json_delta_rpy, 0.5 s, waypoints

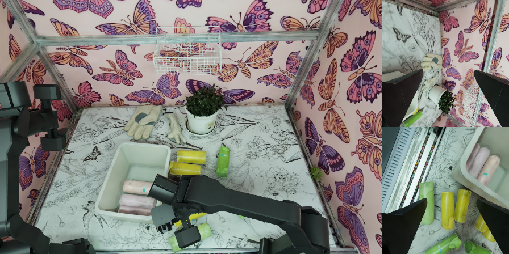R 106 7 178, 11 32 -94, 91 34 22, 80. L 357 340 375, 78 -2 -62, 62 -3 78, 86. Camera -121 -52 883, 63 0 -77, -2 -100 -1

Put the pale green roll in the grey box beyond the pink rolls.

{"right": {"position": {"x": -35.6, "y": -66.9, "z": -28.8}, "rotation": {"roll": -0.7, "pitch": -4.8, "yaw": 6.3}}, "left": {"position": {"x": 0.0, "y": -0.1, "z": 0.0}, "rotation": {"roll": 0.0, "pitch": 0.0, "yaw": -0.1}}}
